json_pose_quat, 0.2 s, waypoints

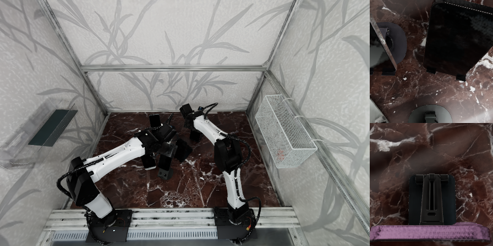R 479 -143 137, 51 -25 -82, -43 -90 0, 93. L 292 25 181, 41 -19 -89, -40 -92 1, 71. Camera -123 -57 890, 64 -1 -76, -1 -100 0
{"right": {"position": [0.479, -0.143, 0.137], "rotation": [0.068, 0.931, -0.212, 0.289], "gripper": 0.093}, "left": {"position": [0.292, 0.025, 0.181], "rotation": [0.055, 0.952, -0.198, 0.226], "gripper": 0.071}}

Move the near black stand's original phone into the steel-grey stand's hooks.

{"right": {"position": [0.436, -0.136, 0.158], "rotation": [0.062, 0.931, -0.204, 0.294], "gripper": 0.094}, "left": {"position": [0.296, 0.048, 0.236], "rotation": [0.070, 0.940, -0.225, 0.247], "gripper": 0.056}}
